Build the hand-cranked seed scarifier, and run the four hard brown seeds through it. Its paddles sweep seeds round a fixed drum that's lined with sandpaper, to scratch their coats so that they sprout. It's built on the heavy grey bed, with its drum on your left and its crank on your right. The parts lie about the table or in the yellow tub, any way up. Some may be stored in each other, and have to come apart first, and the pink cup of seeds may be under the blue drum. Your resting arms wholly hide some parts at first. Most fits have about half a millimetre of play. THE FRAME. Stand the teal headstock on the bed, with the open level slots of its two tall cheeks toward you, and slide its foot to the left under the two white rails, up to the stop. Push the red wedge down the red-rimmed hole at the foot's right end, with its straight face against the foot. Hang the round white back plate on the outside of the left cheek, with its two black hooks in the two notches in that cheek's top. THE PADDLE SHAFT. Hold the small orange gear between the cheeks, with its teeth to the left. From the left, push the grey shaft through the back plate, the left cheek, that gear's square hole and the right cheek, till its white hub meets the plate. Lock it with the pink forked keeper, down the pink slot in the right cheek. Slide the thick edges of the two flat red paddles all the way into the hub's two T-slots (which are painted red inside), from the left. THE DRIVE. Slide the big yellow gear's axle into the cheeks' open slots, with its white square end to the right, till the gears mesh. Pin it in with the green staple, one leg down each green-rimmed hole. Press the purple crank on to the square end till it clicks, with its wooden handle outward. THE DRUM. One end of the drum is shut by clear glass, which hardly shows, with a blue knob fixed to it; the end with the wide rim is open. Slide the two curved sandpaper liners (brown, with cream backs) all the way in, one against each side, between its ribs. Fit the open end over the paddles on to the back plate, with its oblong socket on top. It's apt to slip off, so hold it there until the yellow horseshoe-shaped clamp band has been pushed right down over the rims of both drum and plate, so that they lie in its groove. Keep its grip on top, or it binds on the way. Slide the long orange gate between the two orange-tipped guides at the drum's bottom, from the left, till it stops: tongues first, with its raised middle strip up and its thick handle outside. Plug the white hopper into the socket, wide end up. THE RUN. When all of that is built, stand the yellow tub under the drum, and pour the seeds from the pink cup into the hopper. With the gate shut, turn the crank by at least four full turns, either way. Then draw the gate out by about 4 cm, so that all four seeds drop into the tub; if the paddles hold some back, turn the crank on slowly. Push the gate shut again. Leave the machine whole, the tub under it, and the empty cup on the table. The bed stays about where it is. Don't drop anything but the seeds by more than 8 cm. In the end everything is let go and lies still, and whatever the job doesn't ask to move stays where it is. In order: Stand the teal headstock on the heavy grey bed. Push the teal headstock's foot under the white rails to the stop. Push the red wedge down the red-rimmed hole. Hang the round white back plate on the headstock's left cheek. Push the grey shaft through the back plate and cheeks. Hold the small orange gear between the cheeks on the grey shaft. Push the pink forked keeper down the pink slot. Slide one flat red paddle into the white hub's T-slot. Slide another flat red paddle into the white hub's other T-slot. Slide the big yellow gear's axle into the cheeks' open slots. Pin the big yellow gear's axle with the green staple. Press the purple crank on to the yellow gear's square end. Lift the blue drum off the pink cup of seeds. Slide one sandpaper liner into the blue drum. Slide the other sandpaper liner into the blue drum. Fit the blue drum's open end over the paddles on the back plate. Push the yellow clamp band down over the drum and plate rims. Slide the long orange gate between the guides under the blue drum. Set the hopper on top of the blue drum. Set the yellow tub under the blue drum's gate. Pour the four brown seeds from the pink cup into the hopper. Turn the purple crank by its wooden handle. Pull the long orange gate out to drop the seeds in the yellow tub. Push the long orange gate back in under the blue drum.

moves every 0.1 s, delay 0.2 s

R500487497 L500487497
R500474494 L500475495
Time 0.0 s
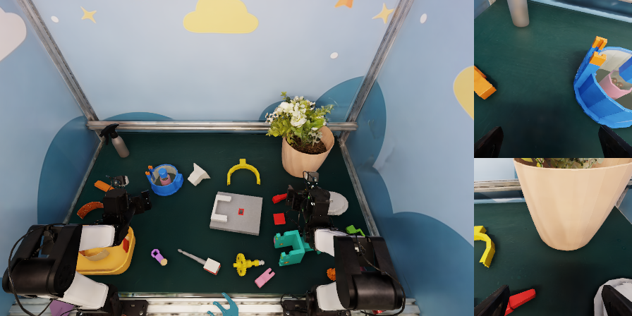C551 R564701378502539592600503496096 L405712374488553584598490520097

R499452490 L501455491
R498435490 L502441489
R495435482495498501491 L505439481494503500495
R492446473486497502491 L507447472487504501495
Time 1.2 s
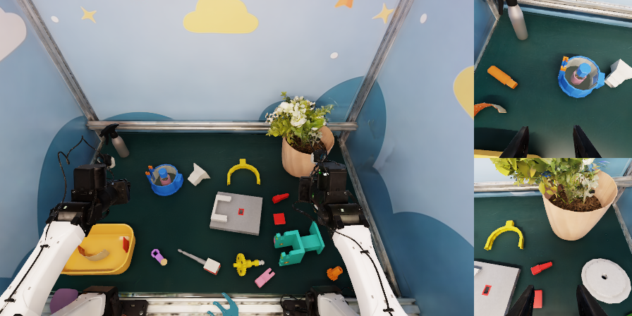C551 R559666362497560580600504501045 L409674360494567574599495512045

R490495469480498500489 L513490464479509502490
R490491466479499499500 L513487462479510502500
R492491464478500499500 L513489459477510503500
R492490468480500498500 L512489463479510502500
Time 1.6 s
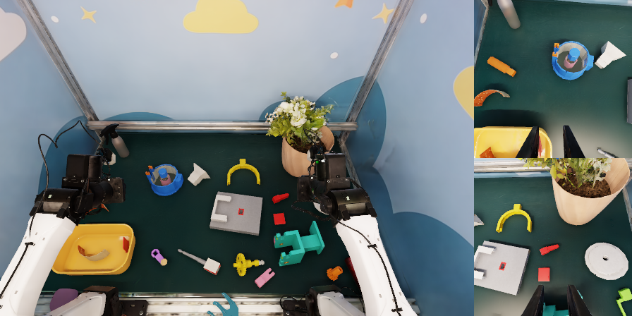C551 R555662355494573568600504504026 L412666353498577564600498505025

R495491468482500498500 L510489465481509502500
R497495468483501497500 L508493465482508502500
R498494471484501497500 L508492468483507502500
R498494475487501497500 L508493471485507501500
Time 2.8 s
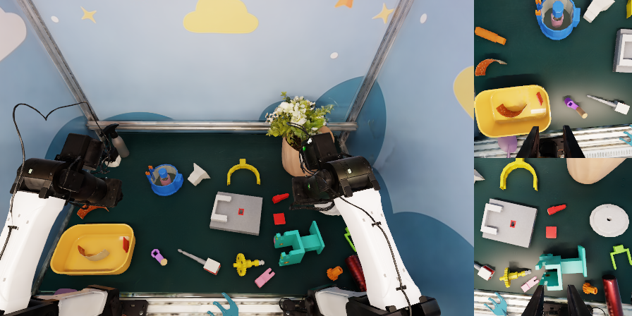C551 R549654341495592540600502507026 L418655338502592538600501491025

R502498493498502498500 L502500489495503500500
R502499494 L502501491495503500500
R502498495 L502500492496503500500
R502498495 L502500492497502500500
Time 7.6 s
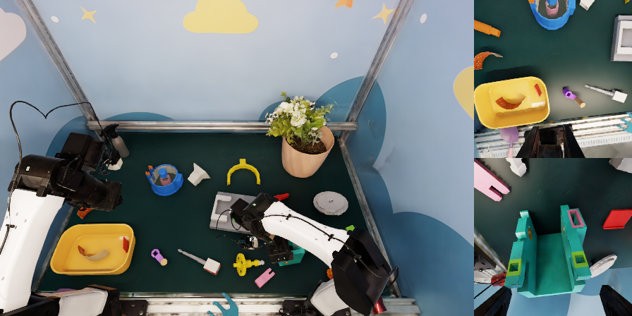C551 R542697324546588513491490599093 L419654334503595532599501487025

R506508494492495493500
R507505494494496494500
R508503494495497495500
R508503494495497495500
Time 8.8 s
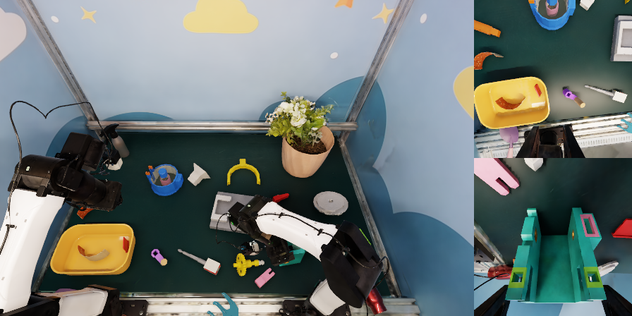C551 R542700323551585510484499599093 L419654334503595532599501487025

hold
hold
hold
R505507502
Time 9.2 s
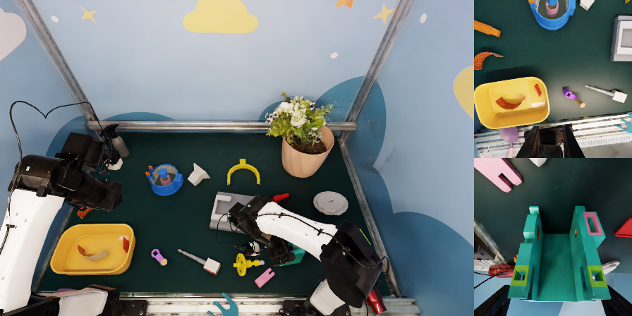C551 R543700323552585509483500599093 L419654334503595532599501487025

R510513503
R509513504
R507512508502501502500
R504511510504501503500
R505512510504501503500
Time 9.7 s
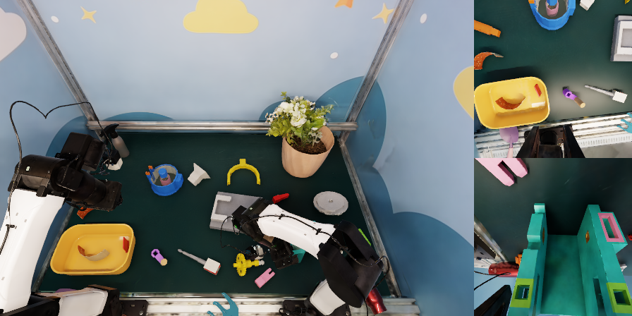C551 R546703322555583507483503598093 L419654334503595532599501487025

R504511509504501503500
R501507509504501504500
R500506509504500504500
R500506508503500504500
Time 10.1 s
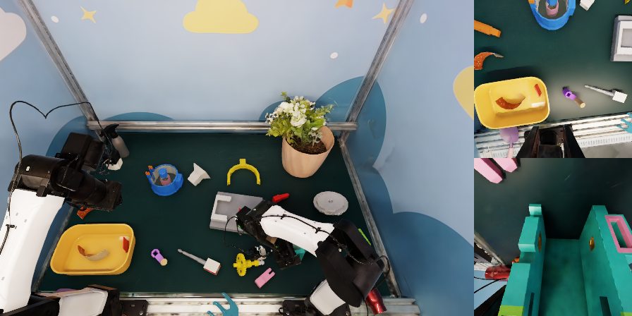C551 R549707322555583506483503599093 L419654334503595532599501487025

R502507507503501503500
R502507507504501503500
R501505507504501503500
R499502507504501503500
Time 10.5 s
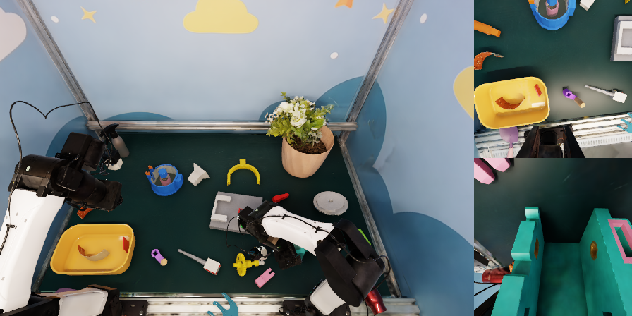C551 R550709323555583506483503599093 L419654334503595532599501487025

R498500508504501504500
R498500507503501503500
R498499506503501503500
R498499506503501503500
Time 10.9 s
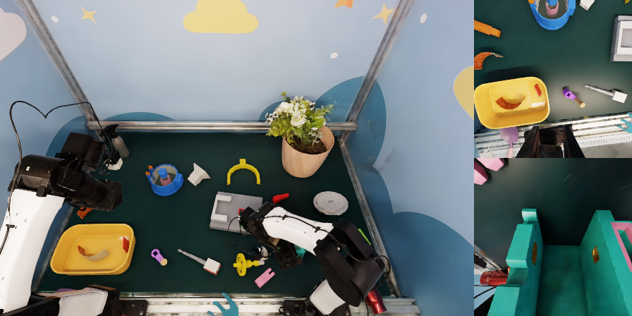C551 R550710323555583507483503599093 L419654334503595532599501487025

R498499505503501503500
R498499504502500502500
R498499503
hold
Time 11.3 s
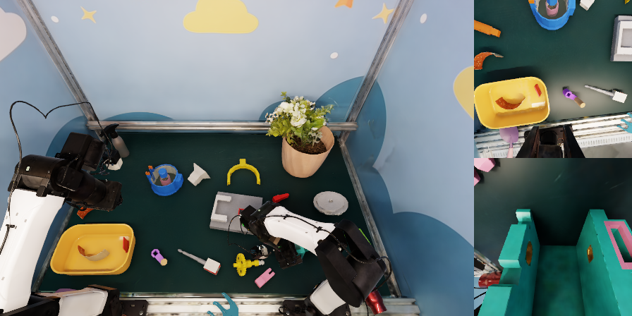C551 R550710324554584508484501599093 L419654334503595532599501487025

hold
hold
R500499501501500500460
R500499501501500500460
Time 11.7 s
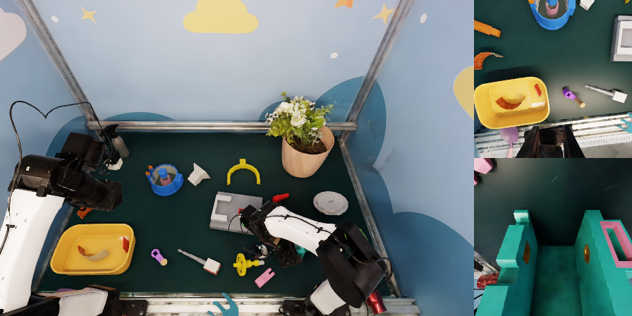C551 R550710324553585508483500599093 L419654334503595532599501487025

R499500501501500500460
R502503497499500499460
R502503497499500499460
R502503498499501499460
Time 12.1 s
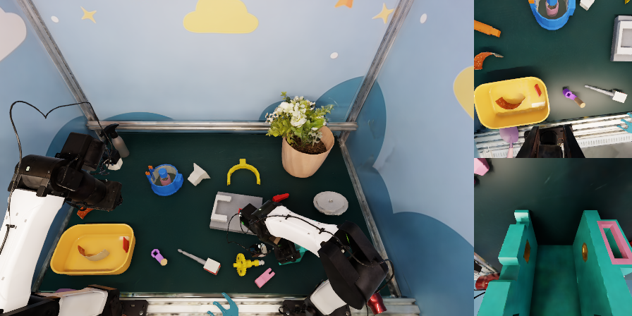C551 R550709325552585510483499599074 L419654334503595532599501487025

R500502498
R500502498
R500502498
R500502498
R500502498
R500502498
R500502498
R500502498
R499489499500500500490
R499477501
R494470504506503502490
R490464507512506503490
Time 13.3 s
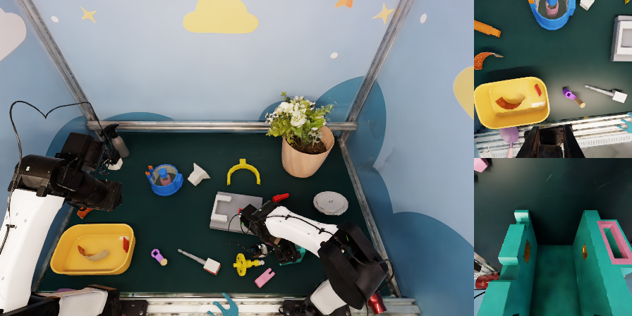C551 R550710325552585510483499599074 L419654334503595532599501487025

R487466509518509504490
R486469509521511504490
R486471512524512505490
R486471514525513505490
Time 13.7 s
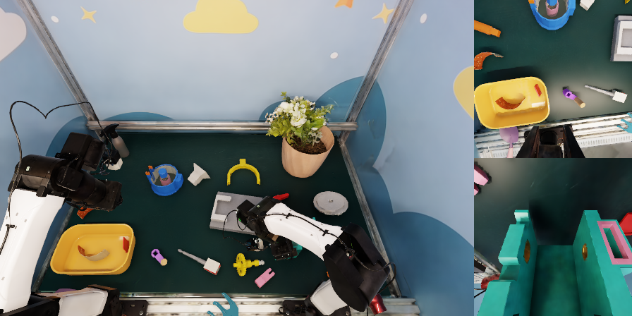C551 R547705327550586513488492599074 L419654334503595532599501487025

R486470517527514507490
R485469518528514508490
R485469519528514509490
R483468520528514510490
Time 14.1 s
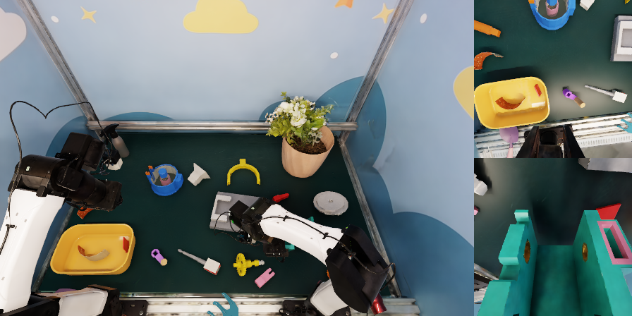C551 R541701328547586521501475597074 L419654334503595532599501487025

R482468521529514512490
R481468522529514513490
R481468522529514514490
R480467522529514515490
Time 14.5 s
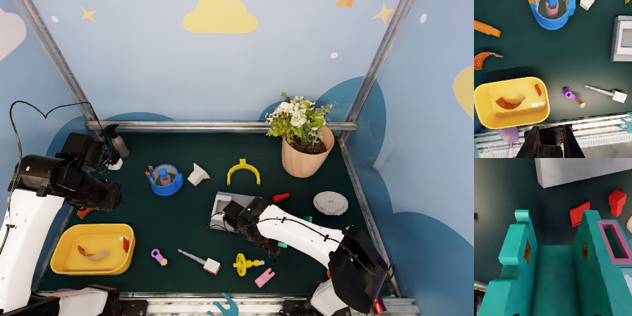C551 R536697332544584532518456588074 L419654334503595532599501487025

R479467523529514517490
R478467523529514518490
R478467523529514519490
R477467524529514519490
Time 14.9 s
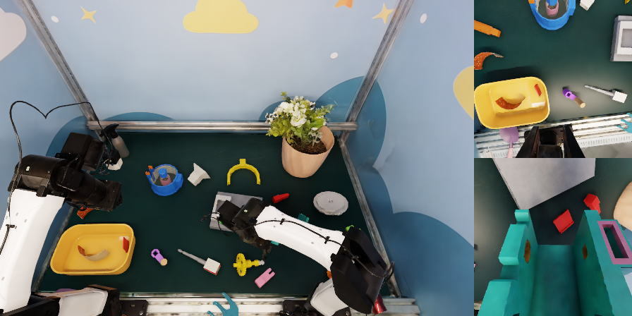C551 R531694335540582541535445576074 L419654334503595532599501487025

R477468524529514520490
R476468525529514521490
R476470525529514521490
R475471525529514522490
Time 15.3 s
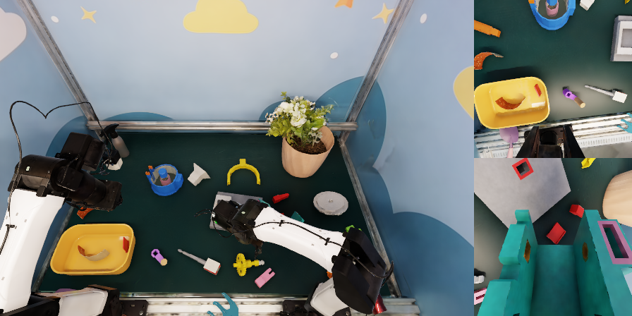C551 R526692338535579550552439560074 L419654334503595532599501487025

R474472525529514523490
R475473525528514523490
R475474525527514523490
R476475524527514523490
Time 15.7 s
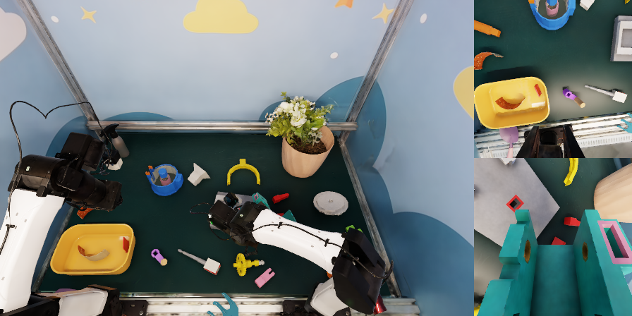C551 R520690341529575559569441542074 L419654334503595532599501487025

R476477524526514523490
R476477523526514524490
R477477523525514524490
R476476523525514525490
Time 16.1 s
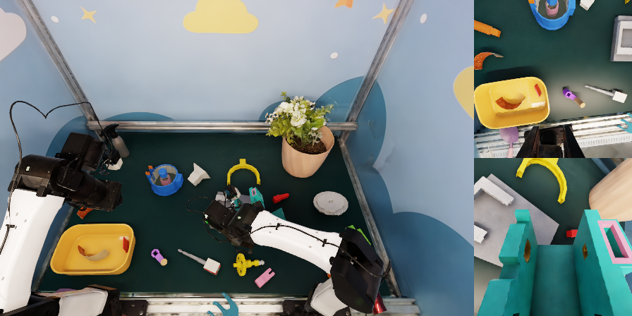C551 R515689345523571567583450525074 L419654334503595532599501487025

R476475522525514526490
R476475522525515526490
R476474522525515527490
R476474522525515527490
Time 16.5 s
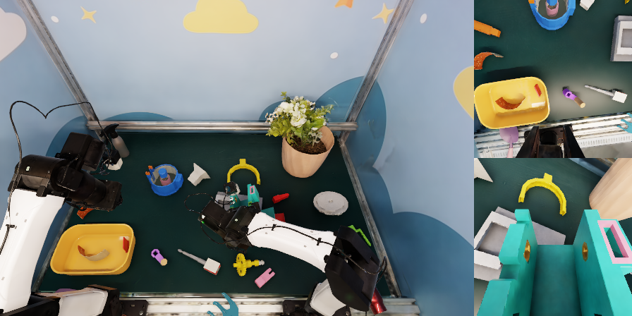C551 R510689348519566573593464509074 L419654334503595532599501487025

R476476522525514528490
R477479521524513527490
R481478518521511522490
R485479515518508517490
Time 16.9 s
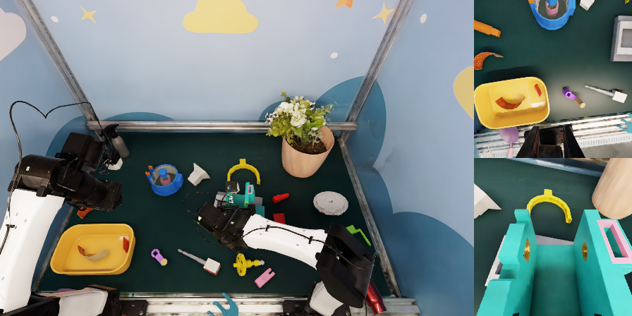C551 R505690351516561578598480496074 L419654334503595532599501487025

R489479512516506512490
R492481511514505510490
R492482510513505508490
R492483510513504508490
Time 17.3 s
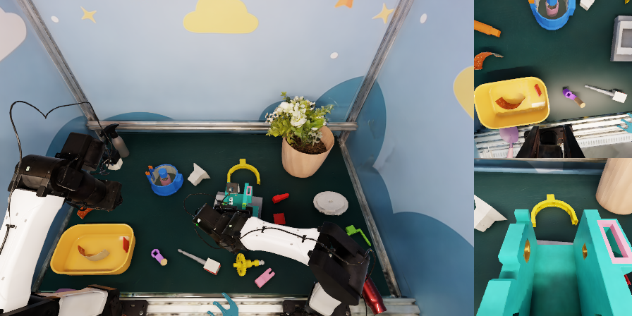C551 R502693353513557581599492489074 L419654334503595532599501487025

R492483510513504507490
R492485509512504507490
R492484509511503506490
R493483508510503506490
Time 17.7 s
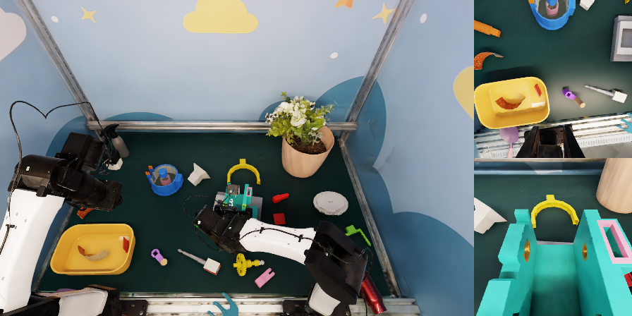C551 R502694354514555582599494487074 L419654334503595532599501487025

R493483507509502506490
R494483506509502505490
R494483506509502505490
R494482506508502505490
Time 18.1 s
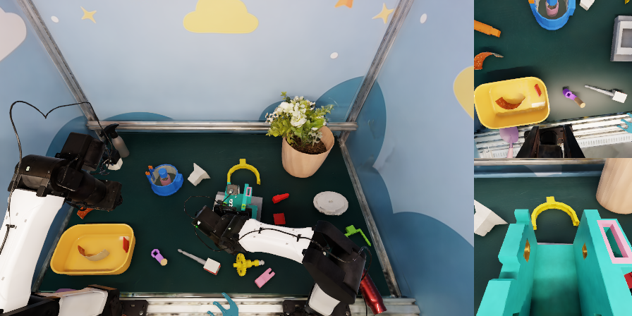C551 R501694354514554583599495487074 L419654334503595532599501487025

R494482506508502505490
R495484506507502504490
R496485505506502503490
R498488504504501503490
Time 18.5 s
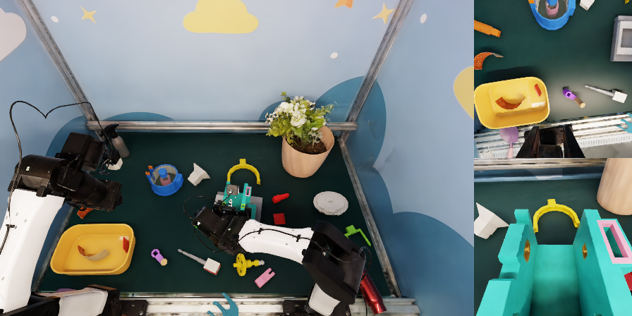C551 R501693355513552584599497486074 L419654334503595532599501487025

R498491503503501502490
R498493502
R498494501
R498495500
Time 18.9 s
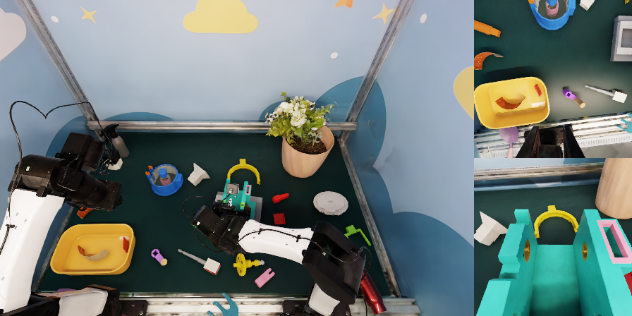C551 R500692356514549586599499485074 L419654334503595532599501487025

R499497500
hold
hold
hold
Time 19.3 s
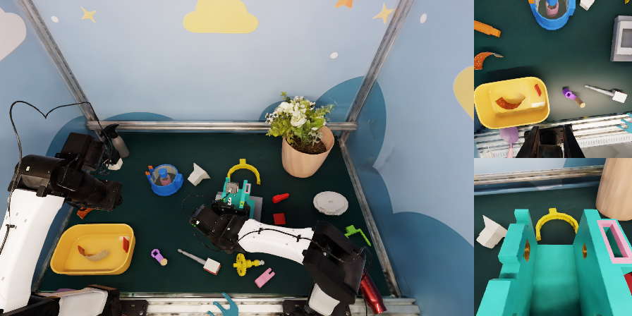C551 R500690356513548587599500485074 L419654334503595532599501487025

R501503499
R502506500498500500490
R502509500
R503510500
R503512500
R503514500
R503514500497499499490
R504514499497499498490
R504514499497499498490
R504514498497499498490
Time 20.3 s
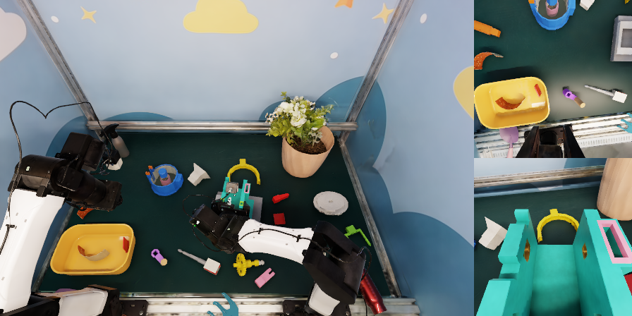C551 R499690356513547587599502485074 L419654334503595532599501487025

R504514499497500497490
R503512498497499497490
R501509499497499498490
R501509499497499498490
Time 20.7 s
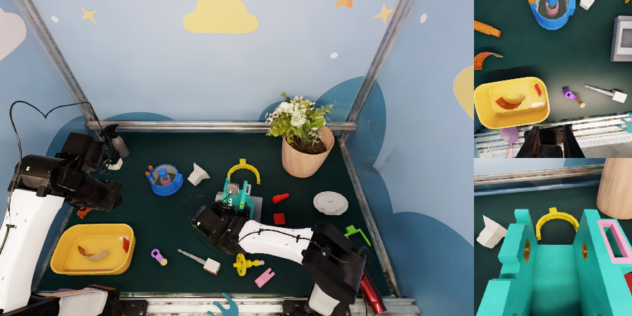C551 R500691356513548587599501485074 L419654334503595532599501487025

R500507500
R500505500
R501503500
hold
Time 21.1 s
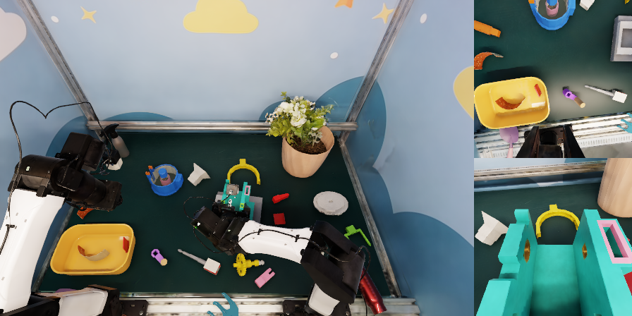C551 R500693356513549586599500485074 L419654334503595532599501487025

hold
hold
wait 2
R500502500
R500505500
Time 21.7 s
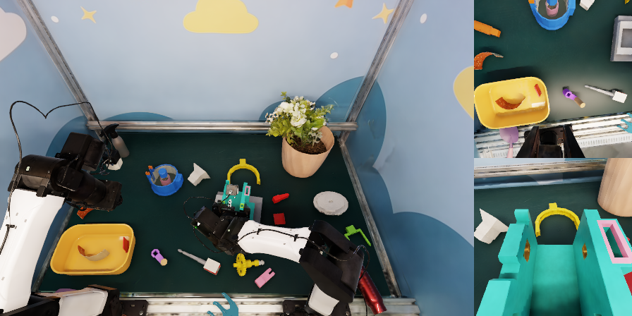C551 R500694356513550586599499485074 L419654334503595532599501487025

R500505500
R500507500
R499508501
R498505501
R498505501
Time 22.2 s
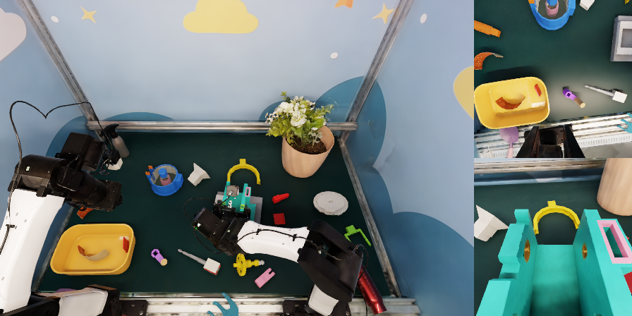C551 R500695355514550586599498485074 L419654334503595532599501487025

R499505500
R499505500
R500504500
R500504500
